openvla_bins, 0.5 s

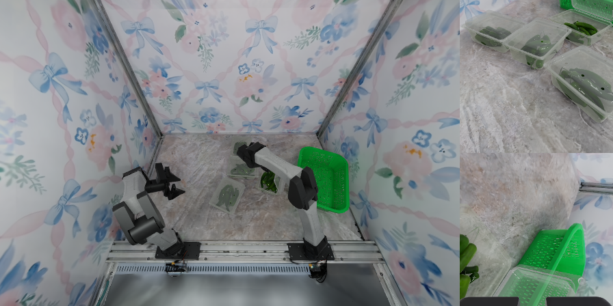R 254 64 879, 68 -2 73, 43 -79 -43, 0. L -248 167 841, 81 -7 58, 46 70 -55, 73. Camera 886, -1 -62 -78

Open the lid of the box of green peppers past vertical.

178 146 119 128 127 130 0 128 128 128 128 128 128 252
